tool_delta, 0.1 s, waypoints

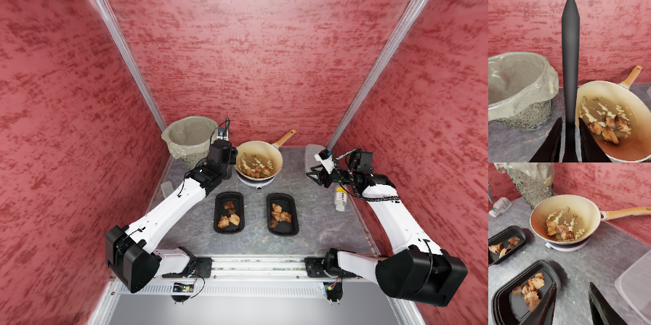R 310 545 394, -60 55 58, 70 1 71, 37. L -75 466 466, 4 34 94, 100 1 -4, 18. Camera 798, 1 77 63, 100 -1 0

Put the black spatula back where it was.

R541496536510519510501 L493536512469506480482
